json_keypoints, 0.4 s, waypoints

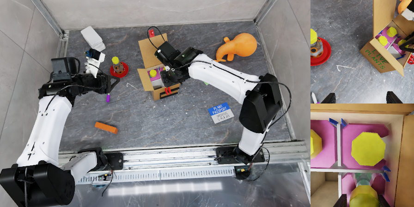R 335 -23 112, 25 9 -96, 31 -95 -1, 38. L 311 222 200, 49 -60 -64, -49 -79 37, 58. Camera -21 53 804, 34 0 -94, -5 -100 -2
{"right": {"points": [304.9, -33.9, 228.0, 326.6, 4.8, 112.7, 344.3, -50.4, 112.1]}, "left": {"points": [252.5, 293.8, 276.3, 292.1, 191.3, 214.3, 330.4, 253.2, 185.7]}}

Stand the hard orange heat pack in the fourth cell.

{"right": {"points": [305.6, -33.7, 274.3, 328.5, 3.0, 158.9, 345.2, -50.8, 158.8]}, "left": {"points": [185.7, 298.6, 246.8, 245.4, 229.6, 159.6, 229.6, 299.9, 128.4]}}
